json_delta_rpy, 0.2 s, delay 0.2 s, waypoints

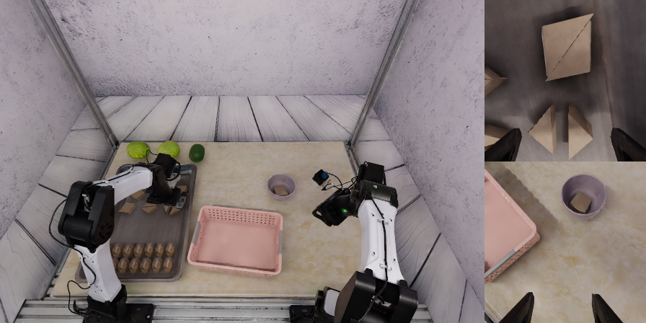R 266 -312 190, 43 37 -82, 64 -77 -1, 55. L 381 215 38, 18 -4 -98, -20 -98 0, 85. Camera -166 -79 887, 67 2 -74, 1 -100 -2

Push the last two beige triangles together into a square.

{"right": {"position": {"x": -0.3, "y": 0.7, "z": 0.4}, "rotation": {"roll": -0.1, "pitch": 0.1, "yaw": 0.0}}, "left": {"position": {"x": -4.0, "y": 2.7, "z": -14.1}, "rotation": {"roll": 0.0, "pitch": 1.1, "yaw": -0.2}, "grip": 1.00}}
